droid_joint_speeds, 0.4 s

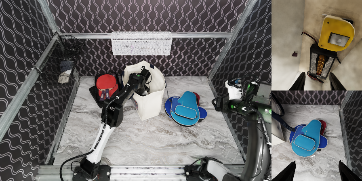R joints -20 61 86 -72 -15 -15, 252 -353 329, 70 1 -72, 1 -100 0, 77. L joints -31 145 143 -70 -2 114, 480 25 88, 27 -11 -96, -55 80 -24, 44. Camera -137 62 892, 63 0 -77, 0 -100 0

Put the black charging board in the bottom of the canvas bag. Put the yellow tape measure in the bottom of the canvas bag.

[0.00, 0.00, 0.00, 0.00, 0.00, 0.00, 0.17, -0.03, -0.29, -0.02, 0.15, -0.38, -0.01, 0.52]
